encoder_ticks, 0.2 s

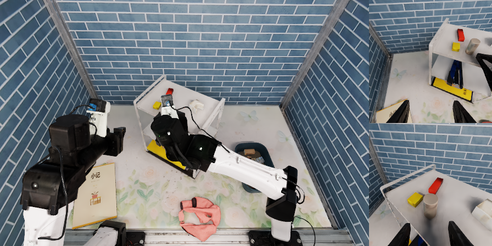R joints 67 111 119 -29 54 15, 328 110 394, 96 18 -23, 19 -98 4, 48. L joints -9 55 94 -67 0 0, 234 267 425, 87 -14 -48, -16 -99 0, 55. Camera -125 63 893, 64 -2 -77, -1 -100 1
2815,3316,3397,1714,2662,2223,48,1941,2676,3113,1289,2045,2048,55

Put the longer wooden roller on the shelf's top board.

2860,3296,3421,1665,2696,2245,49,1941,2676,3113,1289,2045,2048,57
